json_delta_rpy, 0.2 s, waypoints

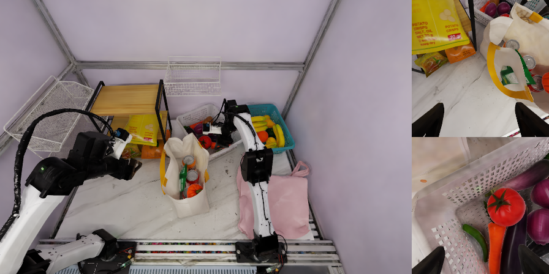R 477 -131 128, 4 47 -88, 100 4 7, 84. L 235 192 319, 61 -25 -75, -39 -92 -1, 79. Camera -108 -78 883, 63 0 -78, 0 -100 1

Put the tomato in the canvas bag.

{"right": {"position": {"x": 40.1, "y": 11.0, "z": -19.3}, "rotation": {"roll": 1.6, "pitch": -7.8, "yaw": 1.8}, "grip": 0.92}, "left": {"position": {"x": 0.0, "y": 0.0, "z": 0.1}, "grip": 0.86}}
